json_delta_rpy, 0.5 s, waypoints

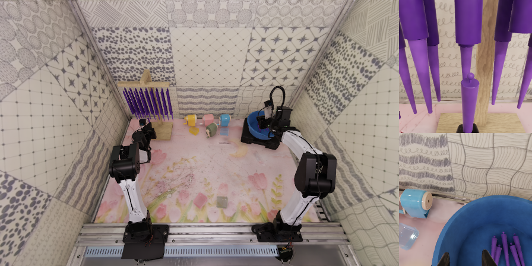R 544 -295 210, 85 20 -48, 23 -97 0, 27. L 560 365 137, 100 -2 -1, -2 -100 0, 5. Camera -119 61 881, 63 0 -77, 0 -100 0

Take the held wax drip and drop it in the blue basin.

{"right": {"position": {"x": -86.4, "y": 140.0, "z": 29.5}, "rotation": {"roll": 7.3, "pitch": -14.6, "yaw": 23.9}, "grip": 0.30}, "left": {"position": {"x": -98.8, "y": -146.2, "z": 22.5}, "rotation": {"roll": -0.1, "pitch": 0.4, "yaw": -22.5}, "grip": 0.00}}
